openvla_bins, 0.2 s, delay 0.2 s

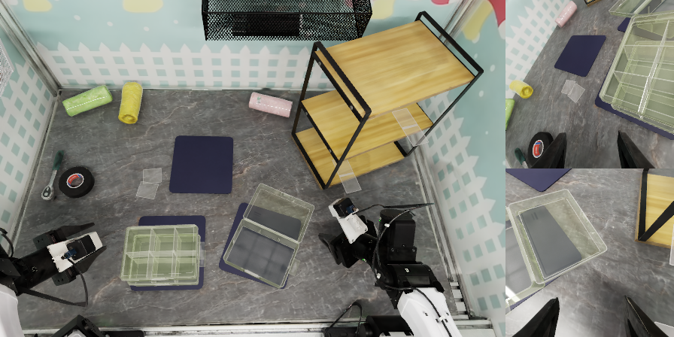R 194 150 808, -47 -19 86, 80 -50 32, 61. L -332 146 696, 51 -29 81, 42 91 6, 50. Camera 863, 4 -47 -88

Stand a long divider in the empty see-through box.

146 119 141 132 132 144 166 128 128 128 128 128 128 136
